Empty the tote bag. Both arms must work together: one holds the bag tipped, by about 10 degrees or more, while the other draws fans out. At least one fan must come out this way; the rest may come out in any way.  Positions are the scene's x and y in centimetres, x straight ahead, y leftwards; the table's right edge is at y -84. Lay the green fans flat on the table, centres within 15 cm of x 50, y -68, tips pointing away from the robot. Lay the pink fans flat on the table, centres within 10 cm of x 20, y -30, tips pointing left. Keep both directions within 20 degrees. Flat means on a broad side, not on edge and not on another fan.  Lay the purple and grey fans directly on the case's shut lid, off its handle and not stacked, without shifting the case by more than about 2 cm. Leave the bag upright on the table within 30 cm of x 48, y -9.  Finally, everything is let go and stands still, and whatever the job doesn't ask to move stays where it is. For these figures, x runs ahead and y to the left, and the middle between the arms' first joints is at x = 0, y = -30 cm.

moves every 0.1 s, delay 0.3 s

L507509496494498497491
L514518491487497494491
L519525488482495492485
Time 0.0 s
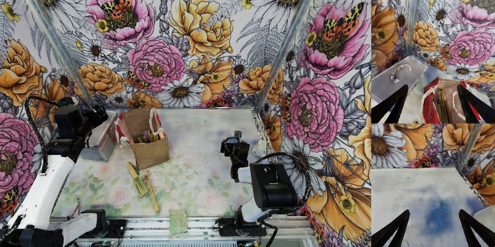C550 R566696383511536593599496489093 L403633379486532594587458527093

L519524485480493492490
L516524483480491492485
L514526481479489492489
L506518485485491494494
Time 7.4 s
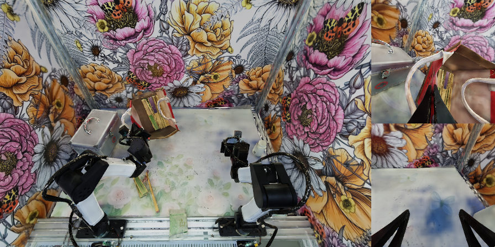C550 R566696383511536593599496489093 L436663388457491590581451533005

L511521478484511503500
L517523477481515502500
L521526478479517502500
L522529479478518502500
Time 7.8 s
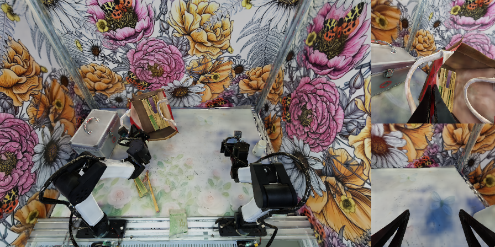C550 R566696383511536593599496489093 L435664385458494591582454535006

L522533479477519501500
L522536479476519501500
L522539478474519501500
L522541477473519502500
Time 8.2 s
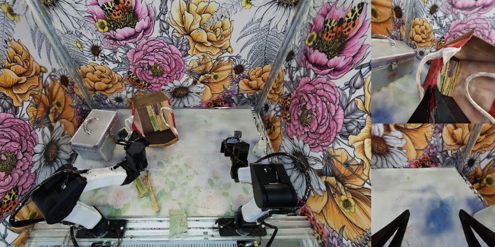C550 R566696383511536593599496489093 L438667379469508595586461532006

L518537482477515501500
L518536483478515501500
L519535484478515501500
L520536484477516501500
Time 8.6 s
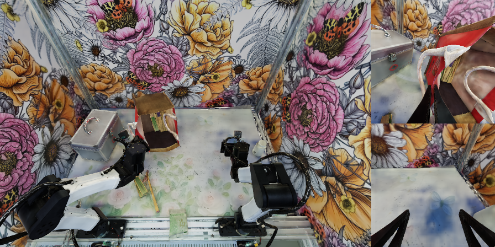C550 R566696383511536593599496489093 L441672374479522595590466527006

L520531486480515501500
L520526487482514500500
L518521488485512498500
L518518488486511497500
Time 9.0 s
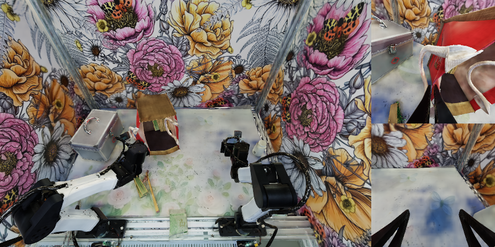C550 R566696383511536593599496489093 L442677371484534593592472526006

L517515488487510496500
L517512489487510495500
L517508490489508494500
L516505491491507494500
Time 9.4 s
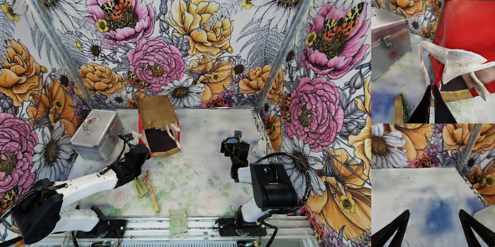C550 R566696383511536593599496489093 L444683369488544589595479523006

L515505492493506493500
L514505493494506493500
L513505493494506493500
L513505493494506493500
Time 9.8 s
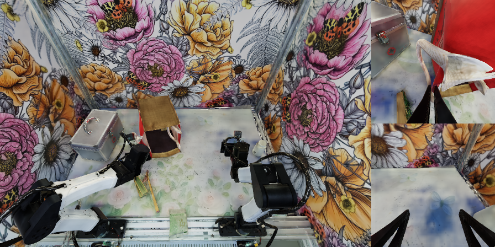C550 R566696383511536593599496489093 L444685368490549587596481521006

L512504494495505494500
L510503496497504495500
L508502498498503497500
L506501499499502498500
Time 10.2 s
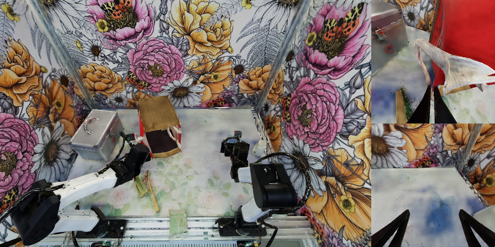C550 R566696383511536593599496489093 L445685367493551585596480520006

L504499500
L503498501
L501498502
L501497502
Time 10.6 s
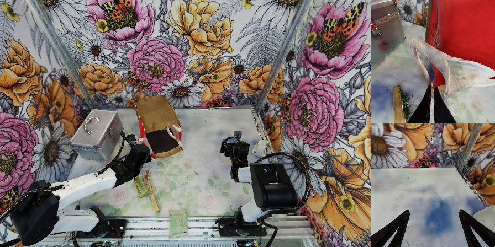C550 R566696383511536593599496489093 L447686365497554584596478518005

L500497502
L500497502
L500497502
L500497502
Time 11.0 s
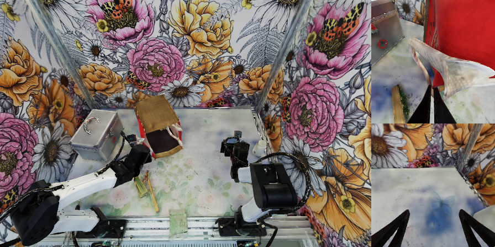C550 R566696383511536593599496489093 L448687365498555583596477518005

L500497502
L500497502
L500497502
L500497502
L500498502
L500498502
L500498501
L499498501
L499499501
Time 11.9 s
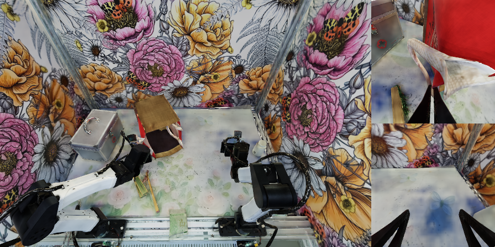C550 R566696383511536593599496489093 L448686365498555584596477517005

L499499501501499500522
L499499501501499500522
L499498500501499500513
L498497500
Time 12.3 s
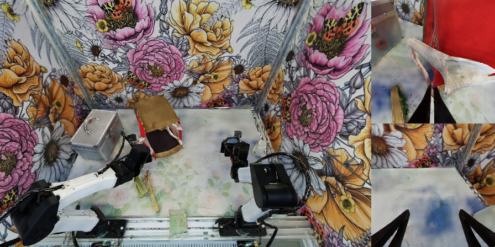C550 R566696383511536593599496489093 L448686365498555584596477517009

L498497500
L498497500
L497496505501499502500
L495496510502498503500
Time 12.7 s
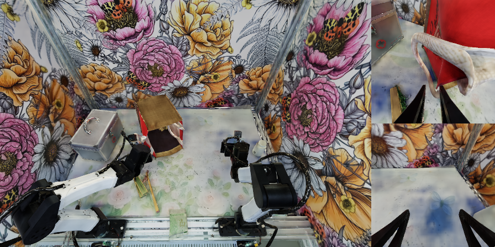C550 R566696383511536593599496489093 L448687366498555584596477517026

L494495515502498504500
L494496517502497506500
L492496518502497506500
L493495518502497506500
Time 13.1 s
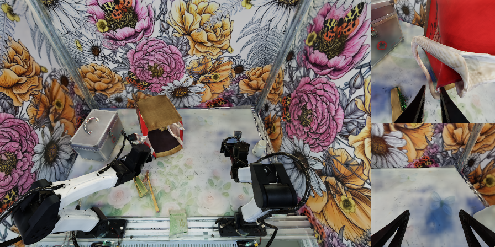C550 R566696383511536593599496489093 L448686367497554584596478517026

L493496514502497505500
L494497509501498503500
L495499505501499502475
L496500504500499501475
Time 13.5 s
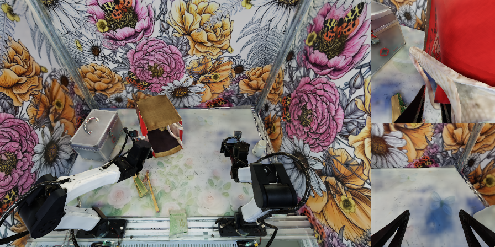C550 R566696383511536593599496489093 L447685371493552585597483519026

L496500503500498500490
L496501503500498500491
L496501502500498500492
L496501502500498500492
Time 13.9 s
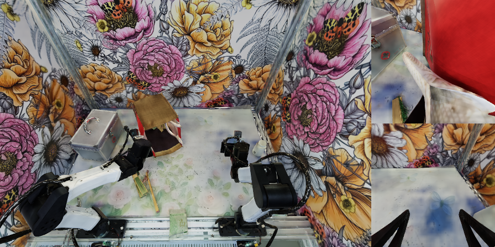C550 R566696383511536593599496489093 L447684372492551586597485518010

L499496504501498499492
L502491506502499498492
R486500494499495500489 L508494511505499497492
R471501489498491500489 L515497515508500495492
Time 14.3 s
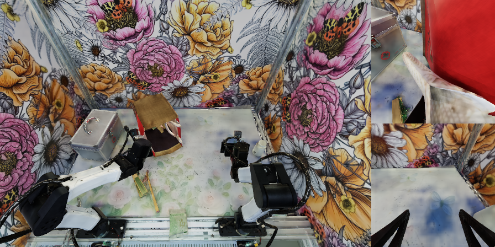C550 R566696383511536593599496489093 L447684373492551586597485518010

R463501485498488500494 L519499517510500494492
R459500482498487500490 L521498515511501493492
R459500481498486499490 L523497512513502494492
R461501482497487499494 L523495509513503494492
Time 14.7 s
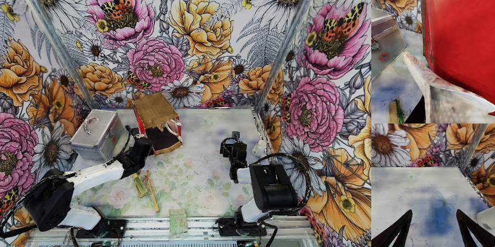C550 R561696382507536593600496494083 L448685376490549586597484520010

R460502481497486499490 L521493504513503495492
R460503481496486499490 L518490499512503496492
R461504481496486499494 L516489497511503497492
R461504480496486499489 L515488496512503498492
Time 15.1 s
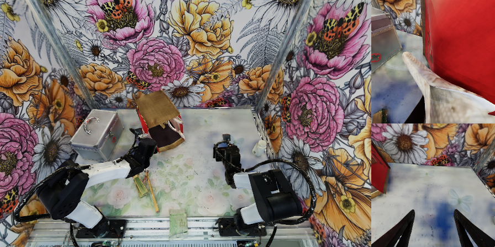C550 R548696377494537593600496508071 L451688380489544589596482520010

R460504479496486499490 L515487496512502498492
R462504480497487499494 L514487495512502498492
R461504480497487499489 L513487495511502498492
R463503481497487499490 L512487494511502499492
